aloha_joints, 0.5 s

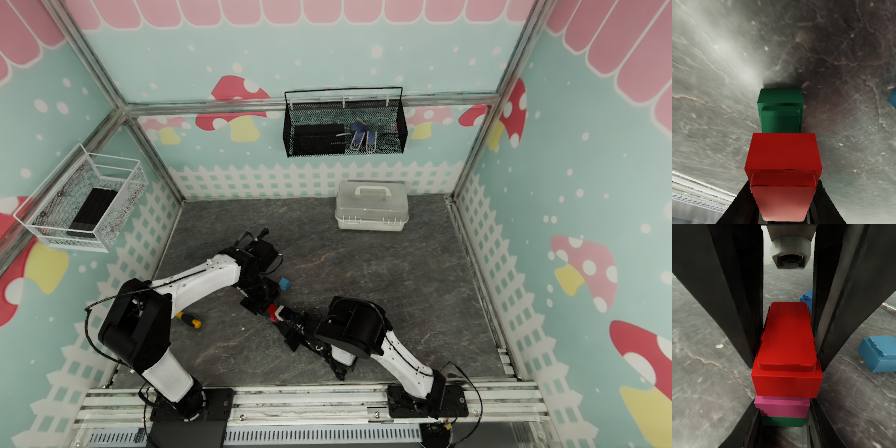R joints 64 132 35 83 6 2, 220 102 18, 52 82 -24, 84 -54 0, 31. L joints -30 100 65 -56 14 -84, 236 122 63, -13 -20 -97, 82 -57 1, 31. Camera -100 -79 898, 62 0 -79, -1 -100 -1
[-0.530, 1.745, 1.141, -0.980, 0.252, -1.467, 0.33, 1.111, 2.310, 0.619, 1.453, 0.112, 0.034, 0.33]

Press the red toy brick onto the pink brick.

[-0.533, 1.744, 1.130, -0.977, 0.247, -1.468, 0.00, 1.111, 2.310, 0.619, 1.453, 0.112, 0.034, 0.00]
